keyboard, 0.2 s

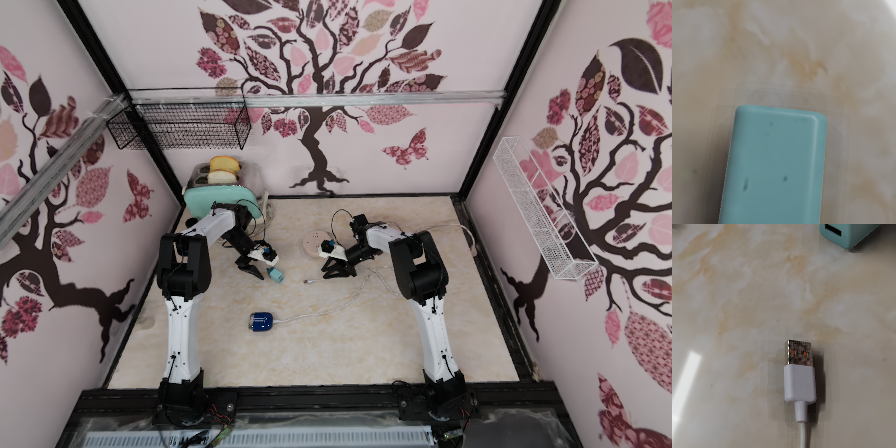R -42 830 490, -82 52 -25, -20 14 97, 23. L -242 840 508, 48 84 -26, -48 0 -88, 56. Camera 869, -1 77 64, 100 1 0

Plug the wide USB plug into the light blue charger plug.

L> d5 f2 s3
